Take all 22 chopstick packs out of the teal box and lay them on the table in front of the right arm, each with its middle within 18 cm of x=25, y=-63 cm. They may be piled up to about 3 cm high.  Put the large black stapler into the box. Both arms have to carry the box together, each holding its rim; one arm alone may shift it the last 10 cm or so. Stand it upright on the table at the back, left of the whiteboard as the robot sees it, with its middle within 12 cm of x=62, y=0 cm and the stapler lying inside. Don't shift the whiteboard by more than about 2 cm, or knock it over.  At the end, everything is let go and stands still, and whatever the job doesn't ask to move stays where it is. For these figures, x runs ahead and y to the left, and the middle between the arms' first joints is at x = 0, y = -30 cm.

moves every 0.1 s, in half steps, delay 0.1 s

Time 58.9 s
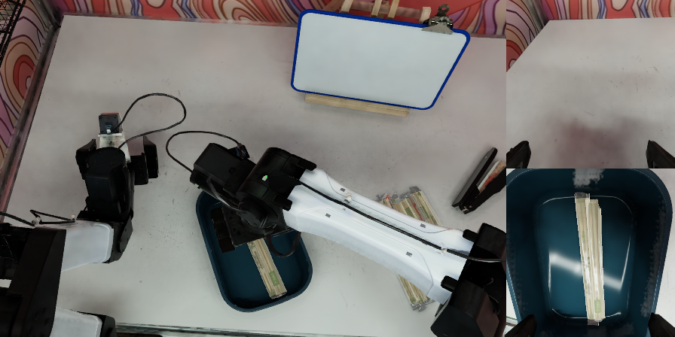C565 R504684309496599513594499533090 L438695355481542589598511516091

R504526496496496498495
R508552494494490496495
R509582489492486497490
R509596489490484497490
R500598494492486502490
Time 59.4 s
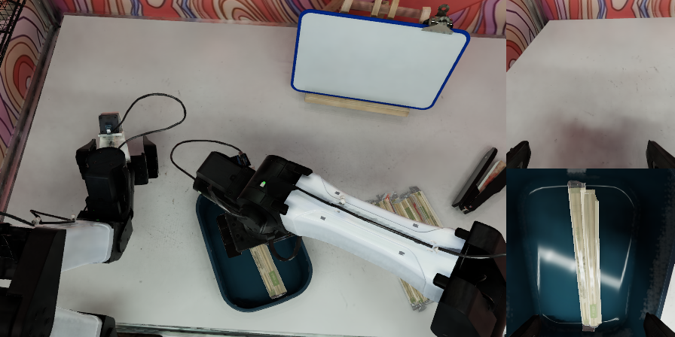C565 R506692307500599511593497536081 L438695355481542589598511516091

R490596499494490506490
R486576501497492508490
R486560503498494508490
R486546503498496508492
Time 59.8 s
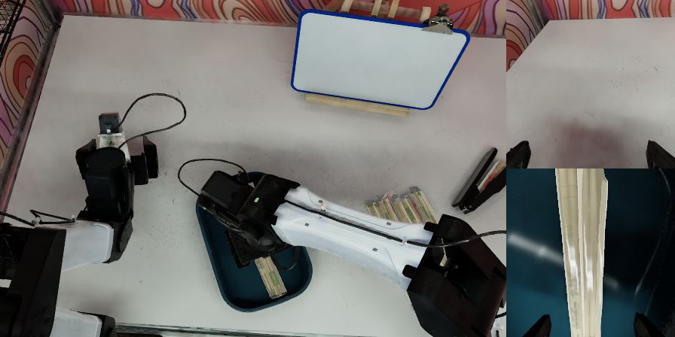C565 R507705306501600508592496539066 L438695355481542589598511516091

R490542501498496508500
R494544498496496506500
R498546496496498504500
R498534496494498504500
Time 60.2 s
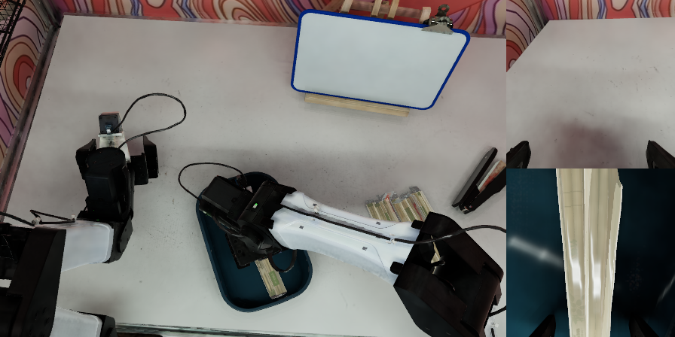C565 R505710307499600509592497540060 L438695355481542589598511516091

R502530494494498502500
R502530494494498502495
R502530494494498502495
R504530494496498500490
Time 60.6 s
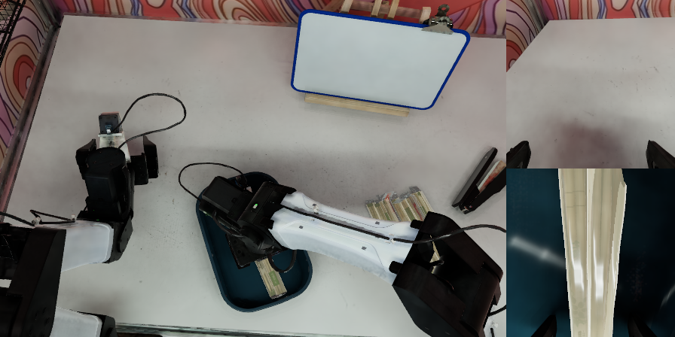C565 R505711307498600509592498540057 L438695355481542589598511516091

R506530496496498500490
R508528498496498498490
R510528495496498496490
R512528495496498496490
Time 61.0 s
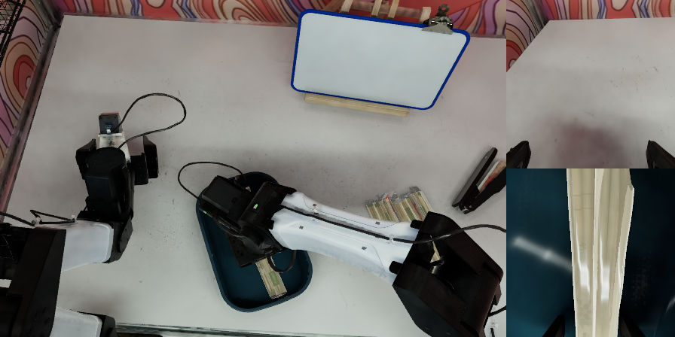C565 R504711307496600509592500540043 L438695355481542589598511516091

R512528495496498496490
R512528493496498496490
R511528491496498496490
R511528491494498496490
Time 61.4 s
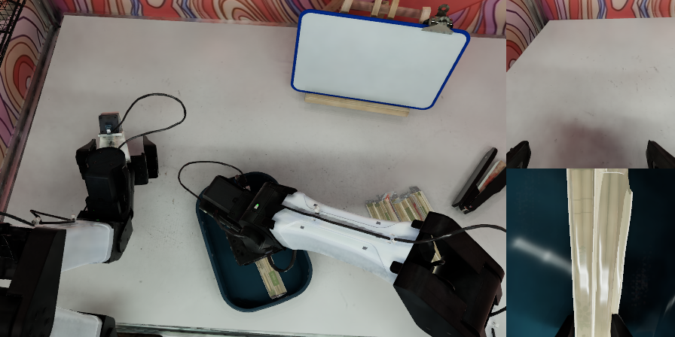C565 R504711307496599510591500540029 L438695355481542589598511516091

R511528491494500494490
R511528489494500494490
R511528489494500494490
R511528489494500494490
